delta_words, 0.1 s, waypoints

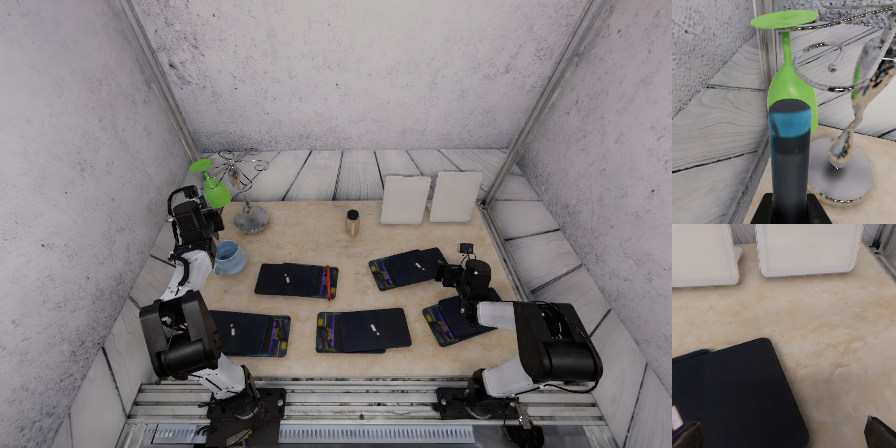R 380 810 510, 9 46 88, 100 0 -10, 91. L -414 638 603, -29 33 90, 95 0 31, 15. Camera 891, -1 76 65, 100 1 0

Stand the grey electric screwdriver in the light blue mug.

R right 0 L right 1 down 47 near 4 tipaway 0 close 15
